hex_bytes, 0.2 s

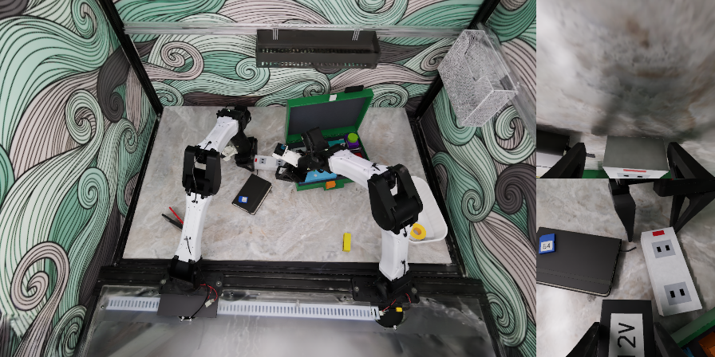R 50 877 543, -64 74 19, 32 3 95, 44. L -69 936 625, 34 94 -10, 13 5 99, 69. Camera 956, -1 86 51, 100 1 0

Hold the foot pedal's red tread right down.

74977674D78B7678A4A8A84F78674680B84D8263D4
